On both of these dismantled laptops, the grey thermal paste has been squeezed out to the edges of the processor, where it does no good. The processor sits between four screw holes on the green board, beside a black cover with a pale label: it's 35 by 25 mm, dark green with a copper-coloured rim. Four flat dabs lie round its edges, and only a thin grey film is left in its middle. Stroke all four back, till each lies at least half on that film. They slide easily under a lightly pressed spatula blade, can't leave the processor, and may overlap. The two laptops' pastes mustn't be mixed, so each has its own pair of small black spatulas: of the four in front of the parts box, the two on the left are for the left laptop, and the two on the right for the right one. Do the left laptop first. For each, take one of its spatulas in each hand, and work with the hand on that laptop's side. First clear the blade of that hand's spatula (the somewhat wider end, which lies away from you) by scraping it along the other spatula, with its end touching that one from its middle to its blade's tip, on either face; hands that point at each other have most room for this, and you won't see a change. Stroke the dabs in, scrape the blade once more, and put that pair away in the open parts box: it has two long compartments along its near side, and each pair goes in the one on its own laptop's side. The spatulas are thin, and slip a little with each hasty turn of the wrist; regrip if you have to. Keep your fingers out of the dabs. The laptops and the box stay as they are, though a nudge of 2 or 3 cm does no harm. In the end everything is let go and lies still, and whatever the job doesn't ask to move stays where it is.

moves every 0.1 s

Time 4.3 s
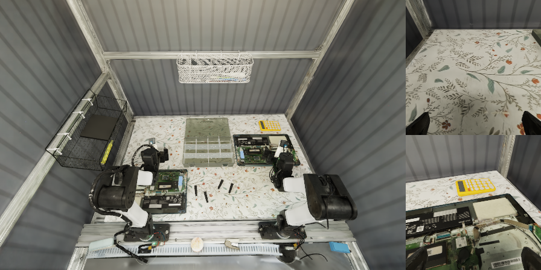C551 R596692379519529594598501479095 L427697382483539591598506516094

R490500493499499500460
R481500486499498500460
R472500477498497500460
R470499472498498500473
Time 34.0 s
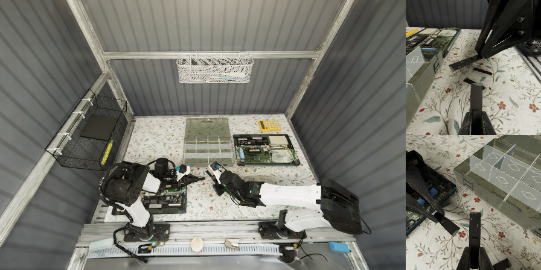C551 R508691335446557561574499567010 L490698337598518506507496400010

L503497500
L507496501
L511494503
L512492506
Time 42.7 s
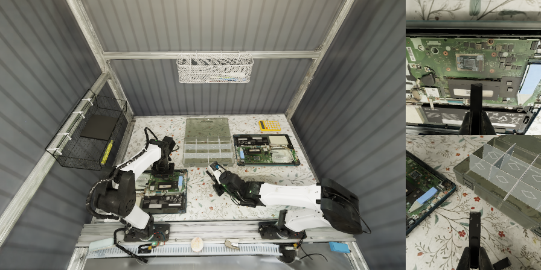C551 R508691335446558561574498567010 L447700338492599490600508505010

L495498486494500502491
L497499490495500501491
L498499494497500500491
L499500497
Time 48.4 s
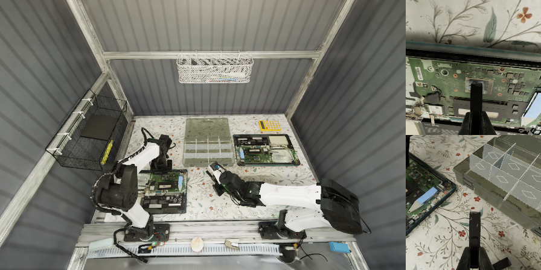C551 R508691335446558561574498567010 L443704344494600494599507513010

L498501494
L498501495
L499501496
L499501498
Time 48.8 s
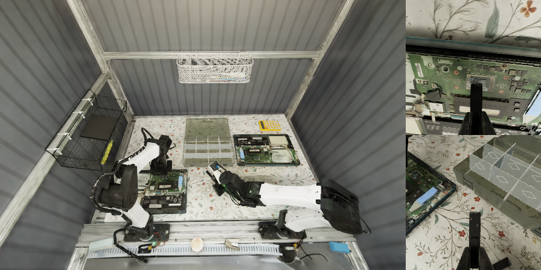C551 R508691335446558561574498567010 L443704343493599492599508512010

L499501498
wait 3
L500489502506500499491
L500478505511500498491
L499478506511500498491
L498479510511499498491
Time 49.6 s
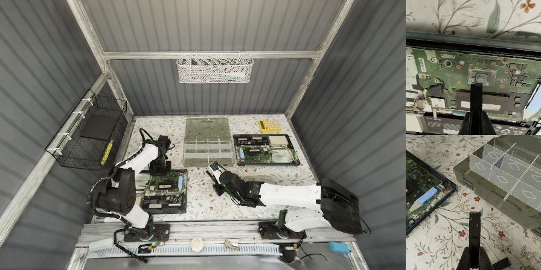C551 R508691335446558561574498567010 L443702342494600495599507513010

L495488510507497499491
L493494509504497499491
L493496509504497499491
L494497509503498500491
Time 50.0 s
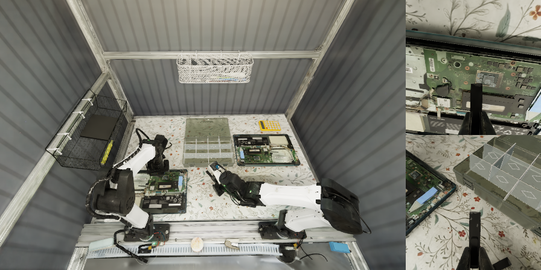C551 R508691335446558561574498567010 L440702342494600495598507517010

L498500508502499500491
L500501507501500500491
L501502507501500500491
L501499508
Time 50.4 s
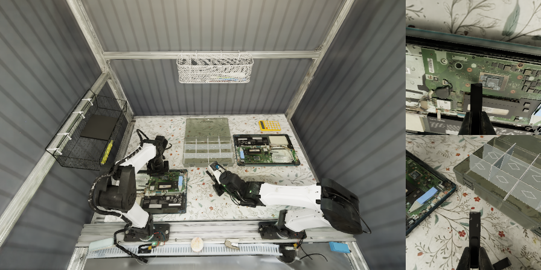C551 R508691335446558561574498567010 L439704342494599491598508518010

L501496509504500500491
L501496509504500500491
L501496509504500500491
L501496509504500500491
L501496509504500499491
L501496509504500500491
L501496508503500500491
L500496507
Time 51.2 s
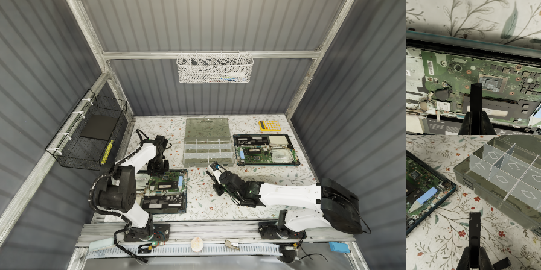C551 R508691335446558561574498567010 L440704343494600492598507518010

L500496505
L500496504
L500497502
L500498501
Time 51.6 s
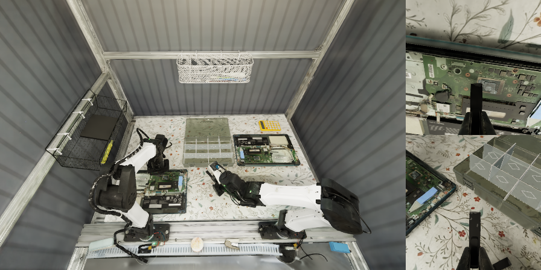C551 R508691335446558561574498567010 L440703344494600494598507518010

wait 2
L500501500
L500504500499500500491
L500504500
L500504500
L500503500
L500503500
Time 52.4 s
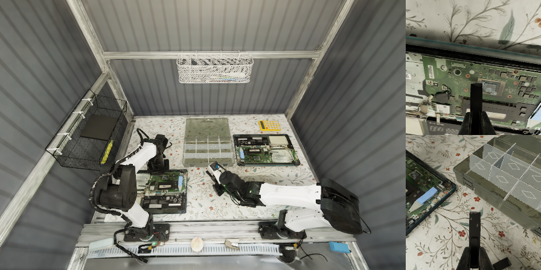C551 R508691335446558561574498567010 L440704344494600493598507518010

L500502500
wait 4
L500502499
L500502499
hold
L500501498
L500501498
L503501497499502500491
L505501496498503500491
L508501495498504500491
L509501493498505500491
L510501493497505500491
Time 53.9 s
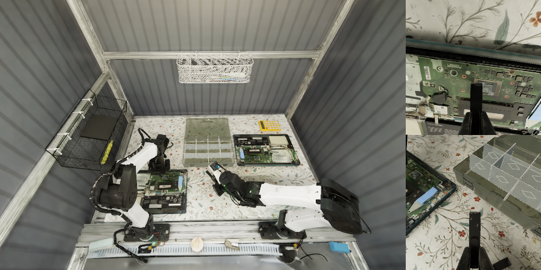C551 R508691335446558561574498567010 L441704344494600494598507516010

L507501493497504500491
L504501494498503500491
L503501494498502500491
L502501494497502500491
L502501494498502500491
L503501494498502500491
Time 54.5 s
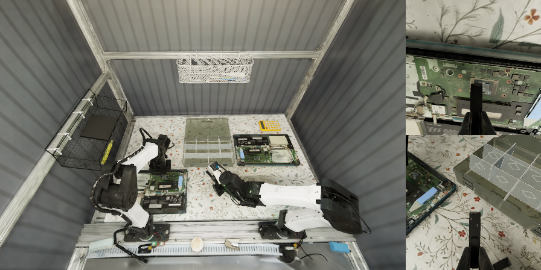C551 R508691335446558561574498567010 L442704344494600494599507514010

L502501494498502500491
L501501494
L500501495
L500501495
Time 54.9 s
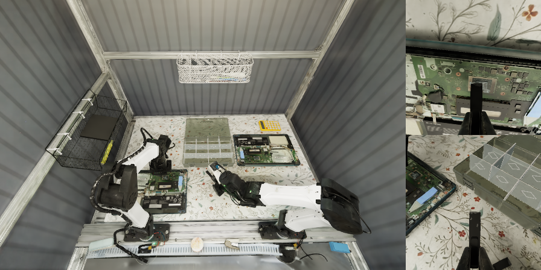C551 R508691335446558561574498567010 L442704344493600493599508513010

L500501496
L500501497
hold
hold
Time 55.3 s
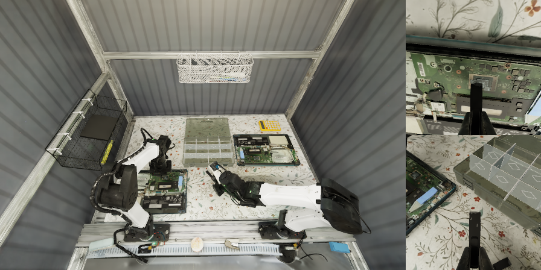C551 R508691335446558561574498567010 L442704343493599492599508513010

hold
L501489503505500499491
L501478505511500498491
L500478505510499498491
L498480507509498498491
L495489505504497499491
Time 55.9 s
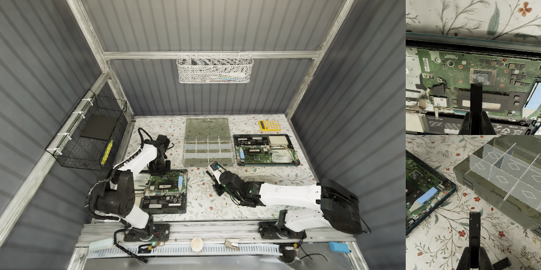C551 R508691335446558561574498567010 L442701342494600496599506513010

L493495503501496500491
L492497502500496500491
L493499502499496500491
L495501502498497500491
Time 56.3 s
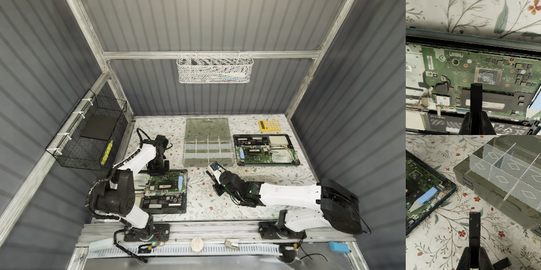C551 R508691335446558561574498567010 L441702342494600494599507515010

L496503502498498500491
L497503503498498500491
L498500504
L498498504
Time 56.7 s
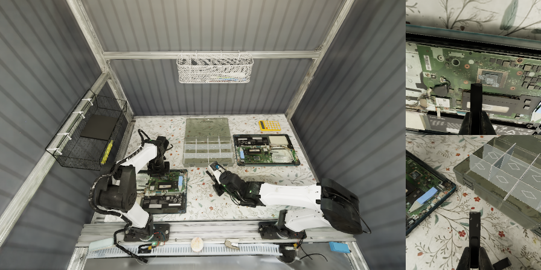C551 R508691335446558561574498567010 L440704341493599490598509515010

L499495505
L499495505
L499495505
L499495505
L499495505
L499495505
L499495505
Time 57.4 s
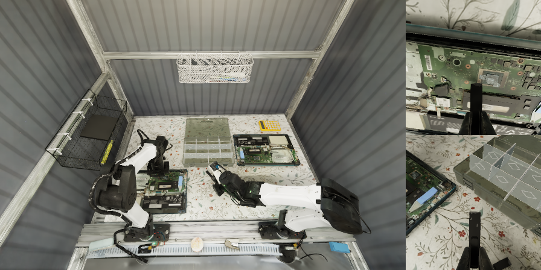C551 R508691335446558561574498567010 L440704341494599489598508516010

L500496505
L500497504
L500498502
hold
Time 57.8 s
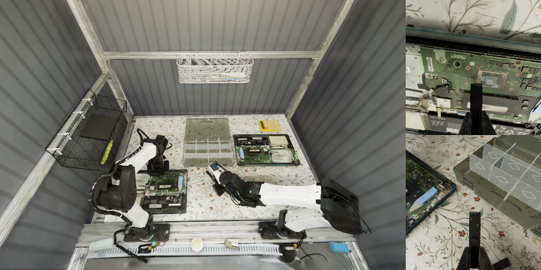C551 R508691335446558561574498567010 L440703342494599490598508516010

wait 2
L500501501
L500504501499500501491
L500504501
L500504501
L500504501
L500504501
L500504501
L500502501
hold
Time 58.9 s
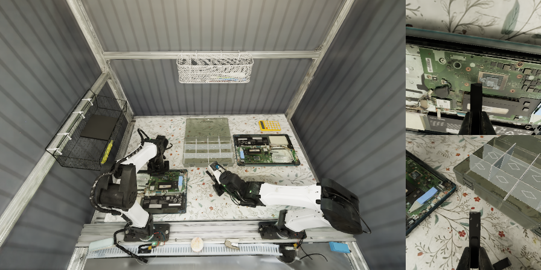C551 R508691335446558561574498567010 L440704342493599489598509517010

hold
L502501502501501500491
L505501502502502500491
L508501503502504500491
L511501503502505499491
L508501502502503499491
L505501501
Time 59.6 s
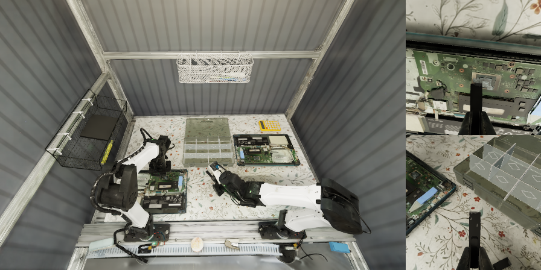C551 R508691335446558561574498567010 L442704342492599491599509514010

L503501501
L503501501
L503501501
L503501501
L503501501
L503501501
L503501500
L502501500
L502501500
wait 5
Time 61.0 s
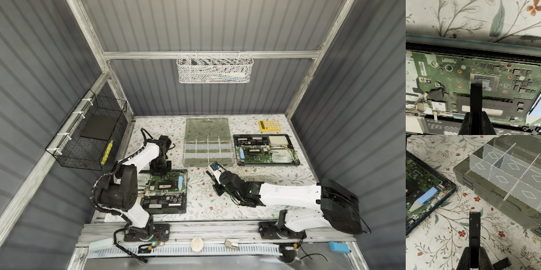C551 R508691335446558561574498567010 L442704343492599492599509513010

hold
hold
hold
L500489502504500499491
L501478504510500498491
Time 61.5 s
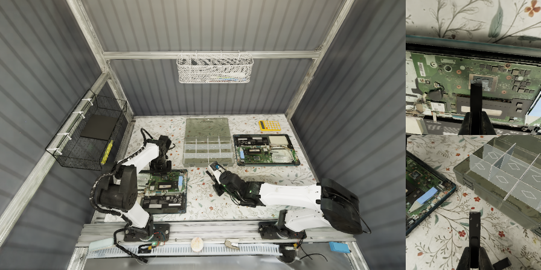C551 R508691335446558561574498567010 L443703343494600494599507513010

L501478503509501498491
L501482500506502499491
L502495496499503501491
L503502493495503502491
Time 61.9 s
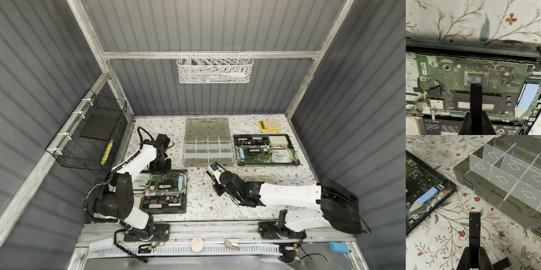C551 R508691335446558561574498567010 L444699344496600502599503513010

L502504491494503503491
L501505491493503503491
L498506491492502503491
L496508491492501504491
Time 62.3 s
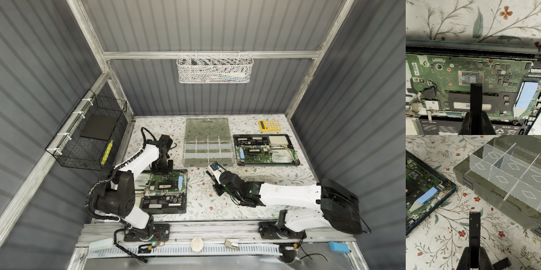C551 R508691335446558561574498567010 L446701343496600498599504510010

L495508491492501504491
L495505492493501503491
L495502493494501503491
L495500493495501503491
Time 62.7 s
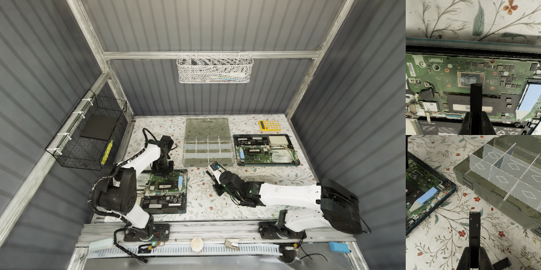C551 R508691335446558561574498567010 L446703343495600496599505510010

L495499493496500503491
L495499493496500503491
L495499494496501503491
L496499494496501503491
L496499496497501502491
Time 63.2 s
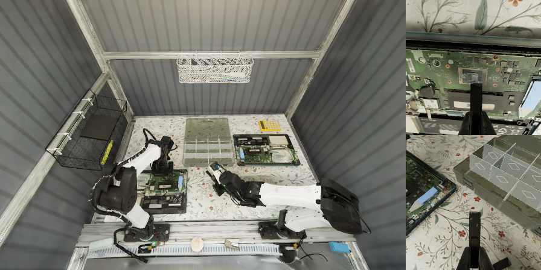C551 R508691335446558561574498567010 L445703341494600492599507509010

L497498499
L498497502
L499497503
L499498504
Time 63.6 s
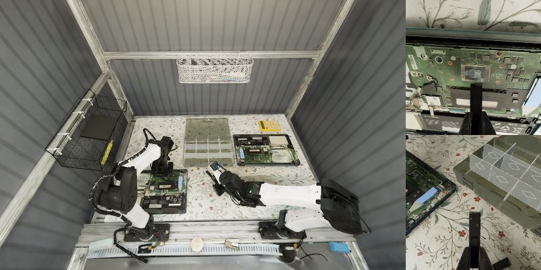C551 R508691335446558561574498567010 L445703341493599491599508508010

L500499503
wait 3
L500503502
L501505501499499500491
L501505501
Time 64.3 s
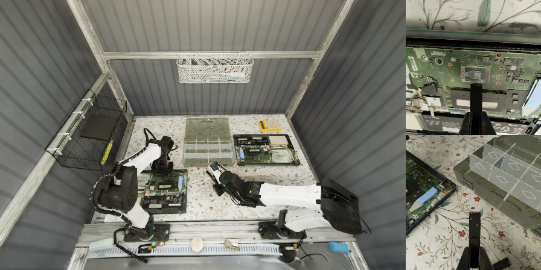C551 R508691335446558561574498567010 L445704341493599490599508508010

L501504502
L501501503
L501501502
L501501502
L501501502
L501501502
L501501502
L501501502
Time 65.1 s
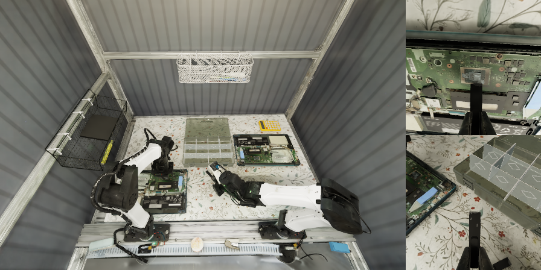C551 R508691335446558561574498567010 L445704341493599490599508508010

hold
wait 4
L498501501500499500491
L495501503501498500491
L493501504501497500491
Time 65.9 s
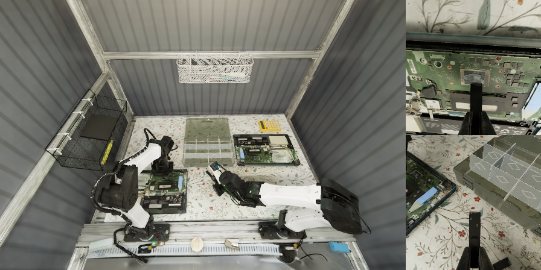C551 R508691335446558561574498567010 L445704342493599491599508509010

L493501504501496500491
L495501503
L497501501
L498501501
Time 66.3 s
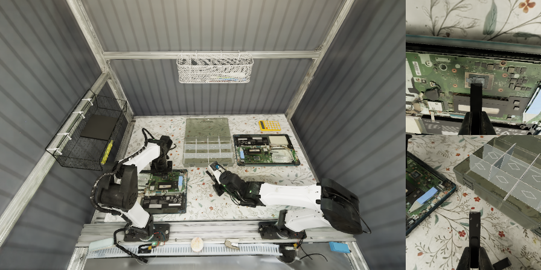C551 R508691335446558561574498567010 L444704343493599492599508512010

L498501500
L498501500
L498501500
L498501500
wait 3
L500490502505501499491
L500478505511501498491
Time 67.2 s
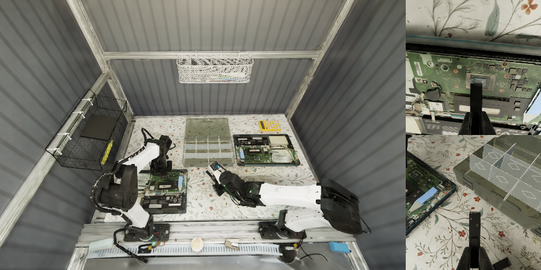C551 R508691335446558561574498567010 L443704343494599492599507513010

L502478500509502498491
L504481494505503499491
L505489486499504501491
L505494480494505502491
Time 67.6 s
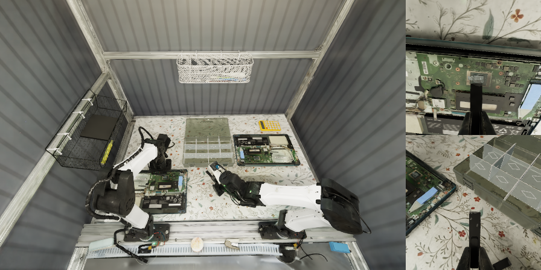C551 R508691335446558561574498567010 L444700343494600498599506512010

L505495479493505502491
L504495479493505502491
L503495481494504501491
L503496481494504501491
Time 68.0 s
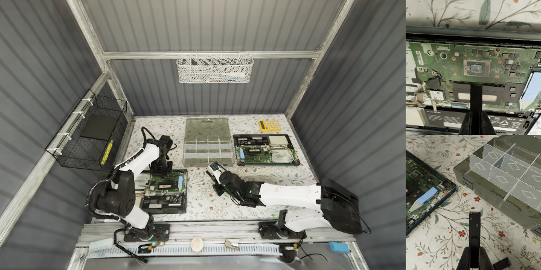C551 R508691335446558561574498567010 L445700340493600493599507509010

L503496481493504502491
L503497481493504502491
L502497483494504501491
L501497487496503501491
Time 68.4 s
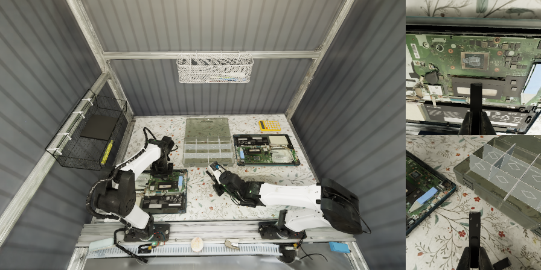C551 R508691335446558561574498567010 L445700338492599490599509507010

L501496489497502501491
L501496489497502501491
L501496489497502501491
L500496490497502501491
L500497492
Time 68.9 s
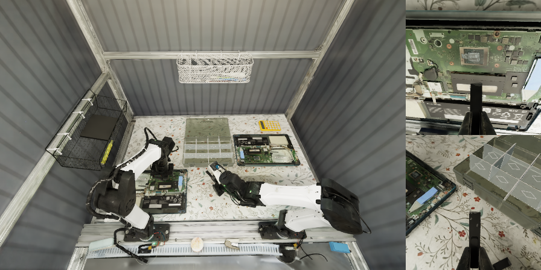C551 R508691335446558561574498567010 L446700336491599487599509505010

L499497494
L500498496
L500498498
hold
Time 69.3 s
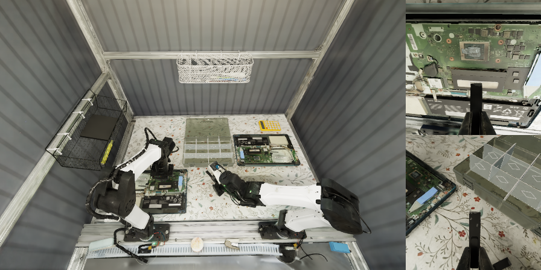C551 R508691335446558561574498567010 L446699335491599486599510504010

hold
hold
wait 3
L495501510504497499491
L491502517506494498491
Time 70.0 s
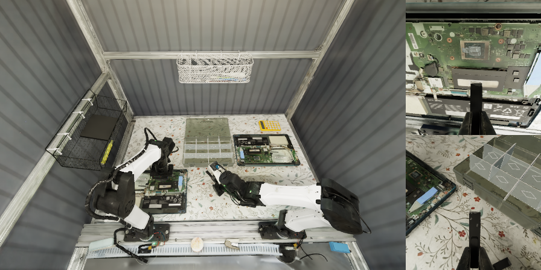C551 R508691335446558561574498567010 L445699335491599487599510505010

L491502519507494498491
L491503520508494498491
L493505519507495498491
L493505518506495498491
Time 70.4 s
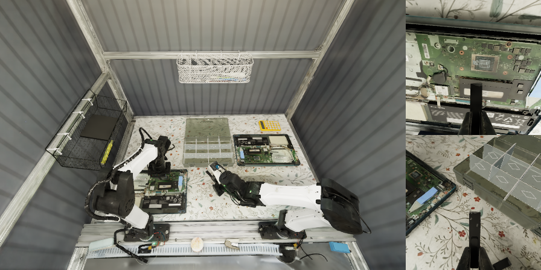C551 R508691335446558561574498567010 L442700339493599491599508512010

L494505517505496499491
L495506516505497499491
L496506515504497499491
L497509512502498499491
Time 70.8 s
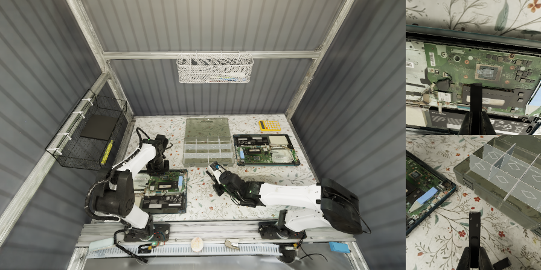C551 R508691335446558561574498567010 L441700341494600494598507516010

L498511508499498500491
L499512507
L499510506
L499507507
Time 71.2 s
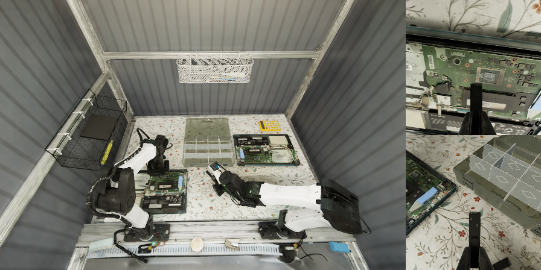C551 R508691335446558561574498567010 L440702342493600493598508516010

L499506506
L499505506
L499505506
L499505505
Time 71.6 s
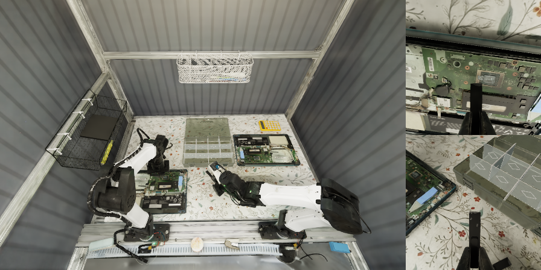C551 R508691335446558561574498567010 L440702342493600493598508516010

L500503504
L500501503
hold
hold
